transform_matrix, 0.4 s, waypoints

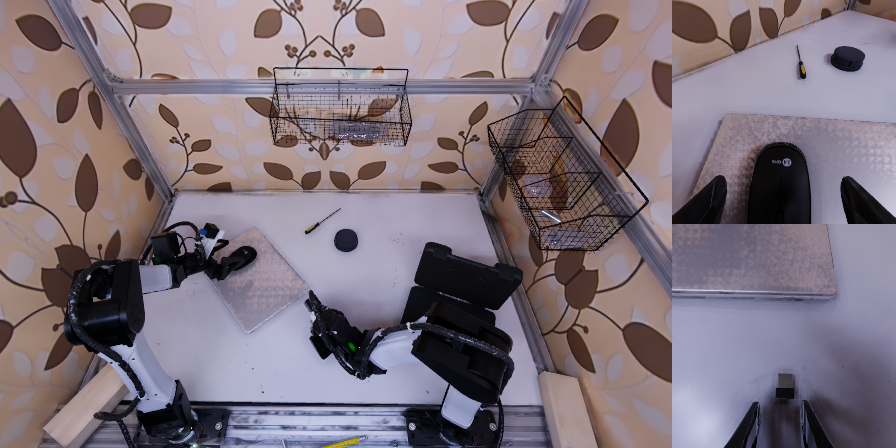R 230 5 23, 57 48 -67, 65 -76 1, 25. L 430 261 83, 61 -68 -41, -74 -68 4, 78. Camera -127 -54 893, 63 1 -77, 0 -100 -1
right matrix: 0.511 0.647 0.565 0.230 0.439 -0.762 0.475 0.005 0.739 0.005 -0.674 0.023; gripper: 0.025
left matrix: 0.302 -0.737 0.605 0.430 -0.278 -0.675 -0.683 0.261 0.912 0.038 -0.409 0.083; gripper: 0.078

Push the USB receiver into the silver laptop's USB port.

right matrix: 0.511 0.648 0.566 0.230 0.440 -0.762 0.476 0.005 0.739 0.006 -0.674 0.023; gripper: 0.026
left matrix: 0.688 -0.570 0.449 0.424 -0.307 -0.789 -0.531 0.224 0.657 0.228 -0.718 0.100
